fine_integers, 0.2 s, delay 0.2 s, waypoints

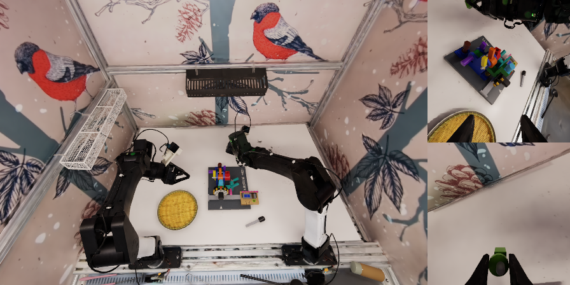R 477 -40 138, 79 12 -60, -15 -92 -37, 19. L 261 186 228, 17 -81 -57, -68 -51 53, 49. Camera -119 63 883, 64 0 -77, -2 -100 -1
47693,-3973,13844,-25465,4326,-12358,1861,26056,18621,22765,21169,-7358,6110,4948

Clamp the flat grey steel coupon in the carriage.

45704,-1075,18362,-23000,3713,-13151,0,25804,17156,24322,21255,-5656,4576,4994
